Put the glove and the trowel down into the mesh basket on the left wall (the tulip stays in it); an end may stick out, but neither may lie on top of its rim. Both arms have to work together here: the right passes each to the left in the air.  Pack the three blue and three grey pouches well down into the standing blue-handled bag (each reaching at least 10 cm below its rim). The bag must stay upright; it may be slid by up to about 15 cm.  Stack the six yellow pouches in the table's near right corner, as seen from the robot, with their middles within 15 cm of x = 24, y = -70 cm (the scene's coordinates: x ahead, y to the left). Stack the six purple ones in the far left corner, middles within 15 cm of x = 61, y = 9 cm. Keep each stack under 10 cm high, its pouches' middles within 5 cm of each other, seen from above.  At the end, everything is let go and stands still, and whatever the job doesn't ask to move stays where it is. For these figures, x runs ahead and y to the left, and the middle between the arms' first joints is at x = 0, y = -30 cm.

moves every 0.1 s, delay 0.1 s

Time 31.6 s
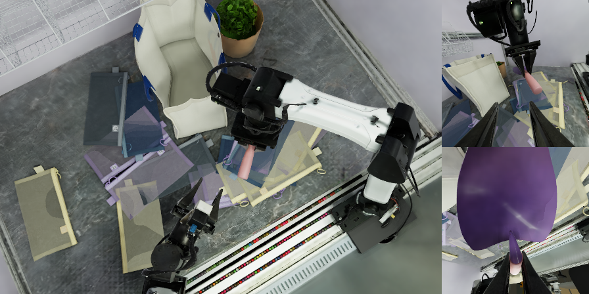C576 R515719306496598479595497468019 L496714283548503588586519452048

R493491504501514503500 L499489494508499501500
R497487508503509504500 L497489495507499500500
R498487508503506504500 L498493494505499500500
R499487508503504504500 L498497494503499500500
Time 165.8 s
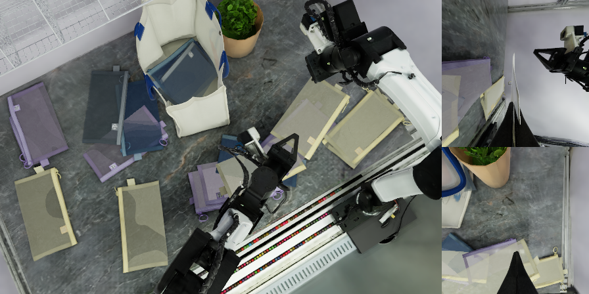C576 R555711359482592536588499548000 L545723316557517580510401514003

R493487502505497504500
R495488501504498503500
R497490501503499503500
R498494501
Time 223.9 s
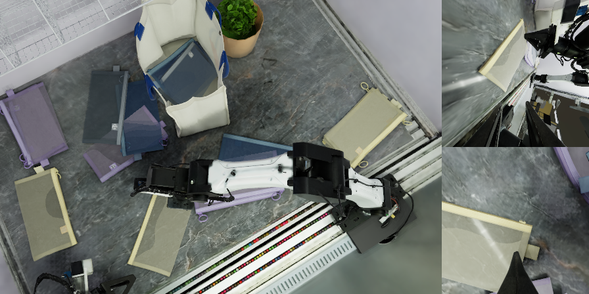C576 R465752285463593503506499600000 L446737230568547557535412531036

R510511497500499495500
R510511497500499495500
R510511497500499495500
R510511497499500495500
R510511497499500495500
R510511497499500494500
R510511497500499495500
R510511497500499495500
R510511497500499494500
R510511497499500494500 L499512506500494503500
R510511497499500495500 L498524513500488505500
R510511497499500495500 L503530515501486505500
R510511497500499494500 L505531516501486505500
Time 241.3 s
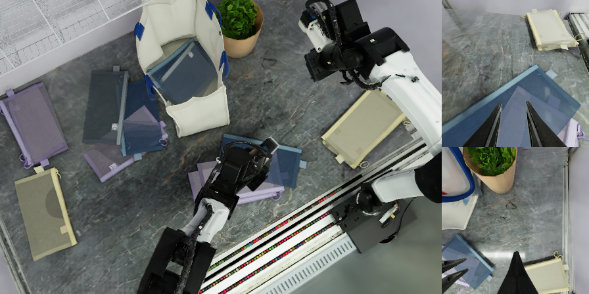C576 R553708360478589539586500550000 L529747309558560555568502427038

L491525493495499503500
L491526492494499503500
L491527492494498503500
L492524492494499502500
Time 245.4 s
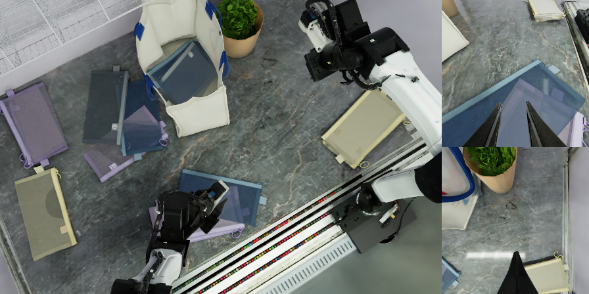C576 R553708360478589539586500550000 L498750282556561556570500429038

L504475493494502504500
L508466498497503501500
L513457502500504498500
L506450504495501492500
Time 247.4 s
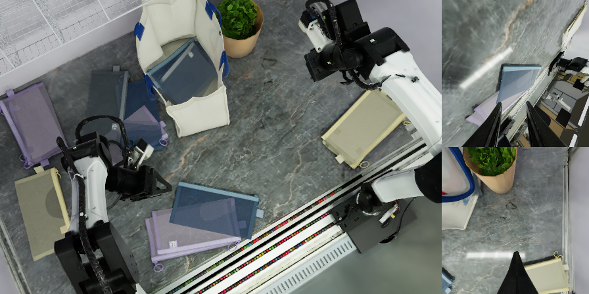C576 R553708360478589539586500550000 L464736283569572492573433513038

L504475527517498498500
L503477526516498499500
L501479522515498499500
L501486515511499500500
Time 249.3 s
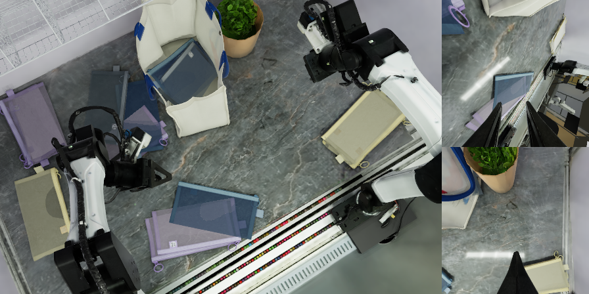C576 R552709357478590537585499553000 L465729289571570501570429502038

R477524432496476490500 L496517465498522485500
R480524433496477490500 L494510477501515489500
R481526434496478490500 L496501485502509494500
R480527435496478490500 L498495490501505497500
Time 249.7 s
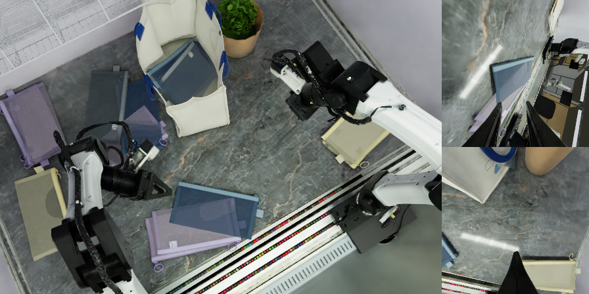C576 R541716335476593527567496574000 L465736282578561486560421491038

R480527435496479491500 L498494492500503498500
R480526435496479492500 L498495492
R481526435496480492500 L498496492
R480528435496480491500 L498497493
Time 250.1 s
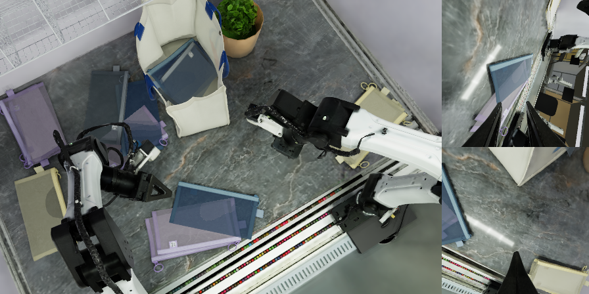C576 R532724312478596516542494591000 L465735281579560485559420487038

R479531436496479490500 L498497494
R479534436496479490500 L500497495
R480533437496479490500 L501497496
R478531437496479492500 L502497496497500499500
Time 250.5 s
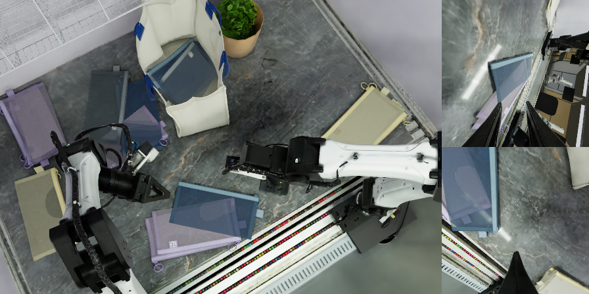C576 R525732290484599507514495599000 L464735280579560485559420487038

R474529437495478493500 L502497496497500499500
R475528448496483496500 L502497496
R480529459496487498500 L502497496
R490528478497493499500 L502497496497500499500
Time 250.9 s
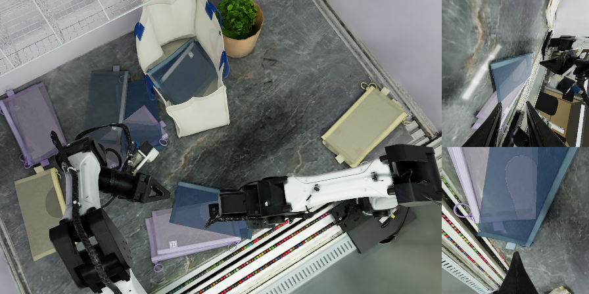C576 R518742271491600502491497600000 L464735280578560485559420487038

R496526490498497499500 L502497496497500499500
R501523496 L502497496
R507524498499499497500 L502497496497500499500
R513522499499499495500 L502497496
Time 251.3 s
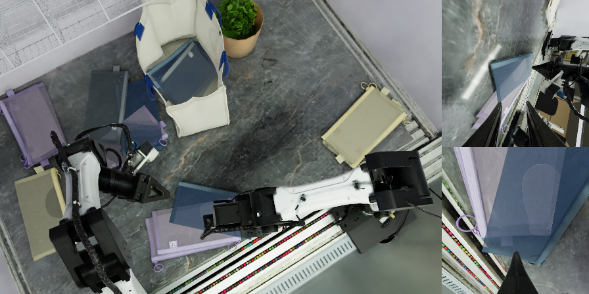C576 R515748268490599501487498599000 L464735280578560485559420487038

R517520500499499494500 L502497496
R516516499499499495500 L502497496
R513512499499499495500 L502497496
R510509499499499496500 L502497496
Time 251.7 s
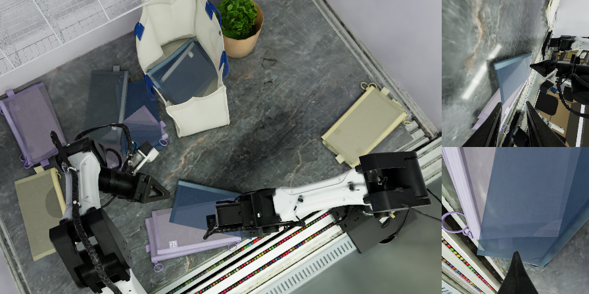C576 R517752268491600501487498599000 L464735280578560485559420487038

R510508499499499496500 L502497496
R510508498499499496500 L502497496
R510508499499499496500 L502497496
R509508499499499496500 L502497496
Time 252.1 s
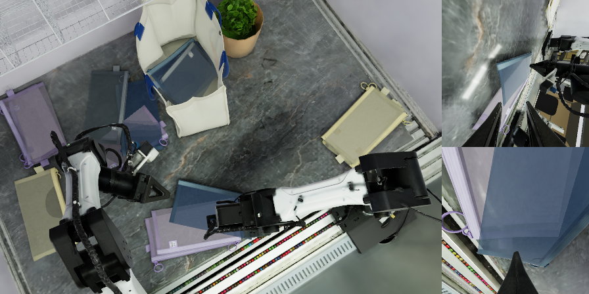C576 R517752268491600501487498599000 L464735280578560485559420487038

R509507499499499496500 L502497496
R509506499499499496500 L502497496
R508506499499500496500 L502497496
R507505499499500497500 L502497496
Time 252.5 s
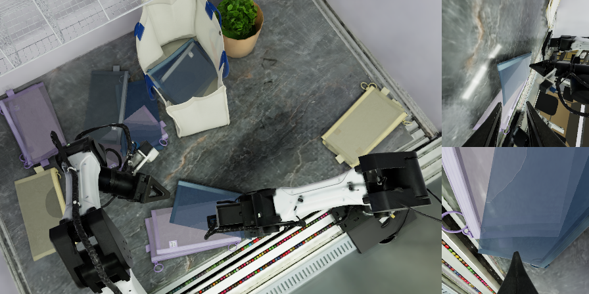C576 R517753268491600501487498599000 L464735280578560485559420487038

R507506499499500497500 L502497496
R507505499499500497500 L502497496
R507505499499500496500 L502497496
R507505499500500496500 L502497496
R507505499500500497500 L502497496
R507505499499500497500 L502497496
R507505499499500497500 L502497496
R507505499500500496500 L502497496
R507505499500500496500 L501497497
R507505499499500497500 L507507503499500491500
R507505499499500496500 L513517508501501483500
R507505499499500496500 L512524506499500484500
R507505499500500496500 L508526502497500489500
R507505499500500497500 L504519501499500494500
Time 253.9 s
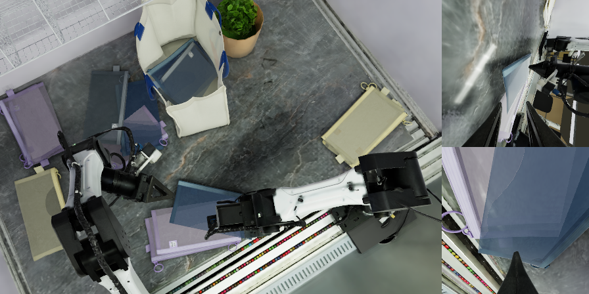C576 R517753268491600501487498599000 L465741281584552483551415490038

R507505499499500497500 L503519503501500496500
R507505499499500496500 L503523502500499496500
R507505499500500496500 L503526501500499496500
R507505499500500496500 L502521503502499497500
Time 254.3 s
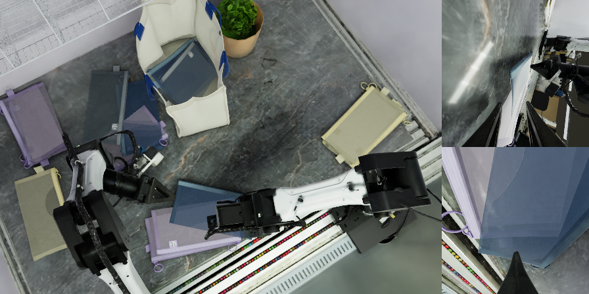C576 R517753268491600501487498599000 L466745279585548480548413493038

R507505499500500497500 L501516506504499498500
R507505499499500497500 L505514508507499499500
R507505499499500496500 L509514509507498500500
R507505499500500496500 L513514509508498500500
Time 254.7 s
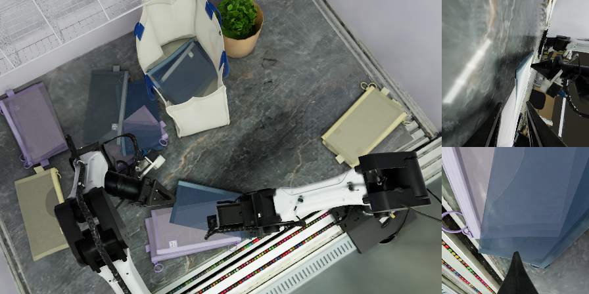C576 R517753268491600501487498599000 L467747278586546479546411497038

R507505499500500497500 L514513512510499501500
R507505499499500497500 L514512514512499502500
R507505499500500497500 L512511515513498503500
R507505499500500497500 L509503516514498504500
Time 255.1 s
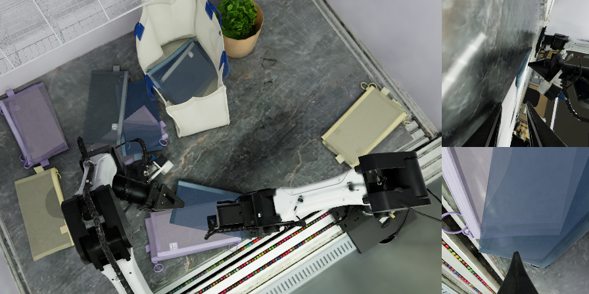C576 R517753268491600501487498599000 L473747274588541475543410503038

R507505500500500497500 L506494517514498504500
R507505500500500497500 L505489519515498504500
R507505500500500497500 L506486518515498503500
R507505500500500497500 L509484515513498500495
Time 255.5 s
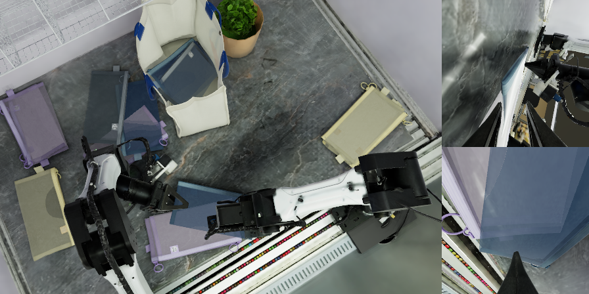C576 R517753267491600500486498599000 L475743274587543476545411502038

R507505500500500497500 L512482514511498498495
R506505500500500497500 L514481513510498497492
R506506500500500497500 L516478512509498496492
R506506500500500497500 L513482510508498496492
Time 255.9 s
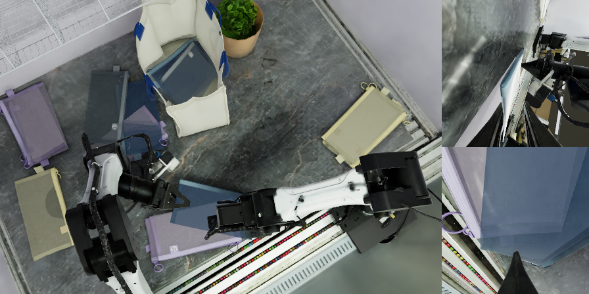C576 R517752267491600500486499599000 L477739275586545477546411497030

R505506500500500497500 L510486509506497496492
R505507500500500497500 L508489508505497496492
R505507500 L507491508504497497492
R505507501 L507491508504497497492
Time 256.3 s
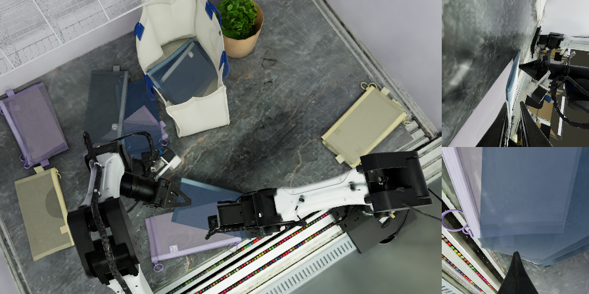C576 R517752267492600500486499599000 L478737276586545478545411495018

R505507501 L507491507504497497493
R505507501 L506492507504498497494
R505507501501500497500 L504495505503498498495
R505508501501500497500 L502499504502499499495
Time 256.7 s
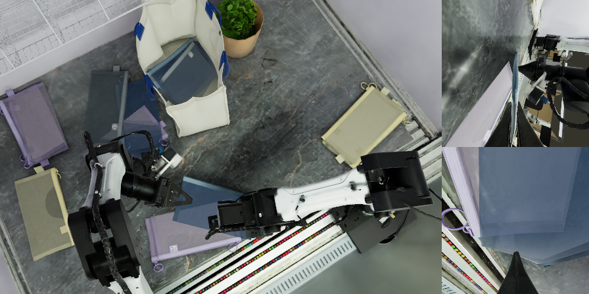C576 R518752267492600500486499599000 L480735277588544480543410494006

R505508501501500497500 L500500503
R504508501 L500501503
R504508501501500497500 L499502502
R504508501501500497500 L499502502
R508503502501500494500 L501499504501499499506
R513499502502500491500 L502495505502498498500
R514476503502501491500 L505485507502491493500
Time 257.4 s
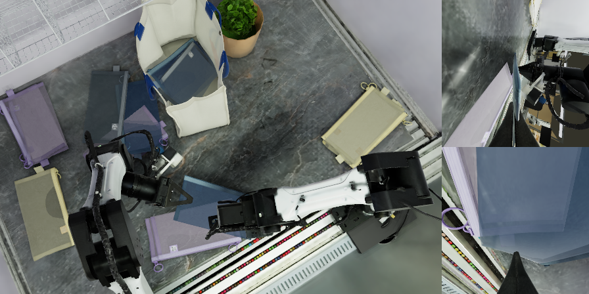C576 R518752267493600499486500599000 L480735277588543481542410493003

R515453503502501491500 L507476509502485488500
R508436517502509499500 L507471507501481485500
R503427530502517507500 L506469507501480484500
R507433551503529512500 L504472504500481485500
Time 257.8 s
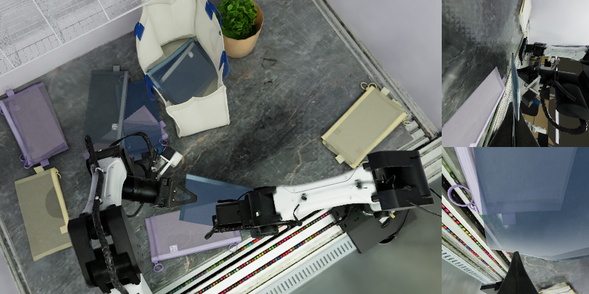C576 R523743269504600500488500599000 L484728278594534491534406497003

R511442567504537513500 L502477499499484488500
R518454576505540511500 L499487498499490493500
R523461578505540510500 L496495500500494497500
R528465579506541509500 L494502501
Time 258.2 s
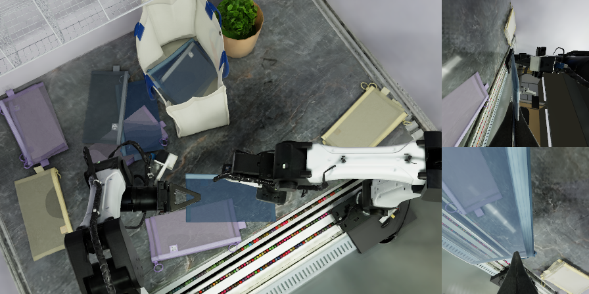C576 R527728289493600501525501597000 L486720278598521505521402503003

R531466579507541508500 L493505499
R518465581508540507500 L493507498
R503463584509538507500 L493507498501501503500
R492468561509526507500 L495507498501501503500
